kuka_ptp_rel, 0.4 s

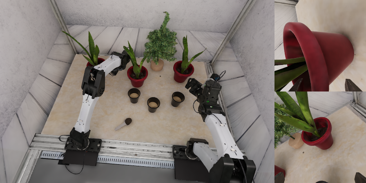R joints -1 53 35 -8 0 30, 328 -312 225, 90 -3 -43, -24 -86 -45, 95. L joints -20 140 121 -66 -52 -1, 503 261 108, 33 73 -61, -13 -60 -79, 54. Camera -174 -5 881, 55 3 -84, 7 -100 1

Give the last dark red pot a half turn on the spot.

R: GRIP(95.3)
L: PTP_REL {A1 0.03, A2 -0.51, A3 -0.72, A4 1.18, A5 0.11, A6 0.78}
L: GRIP(53.8)
